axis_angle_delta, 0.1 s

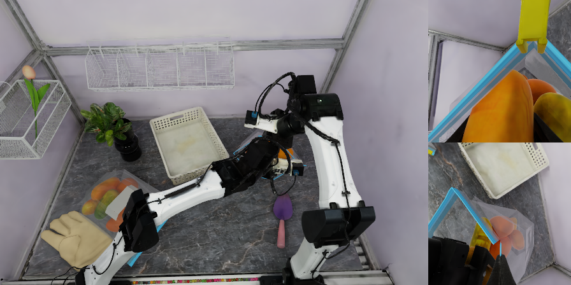R 363 -230 308, 39 38 -84, 92 -23 33, 1. L 351 -269 236, 69 -61 -40, -49 1 -87, 56. Camera -121 -60 875, 63 -1 -77, -3 -100 -1

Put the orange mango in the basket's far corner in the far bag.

right position: 0.0 0.1 0.0; rotation: 0.88 0.46 0.06 0.2; gripper: 0.0
left position: 0.6 -0.8 -2.3; rotation: 0.76 0.20 -0.62 3.2; gripper: 6.9
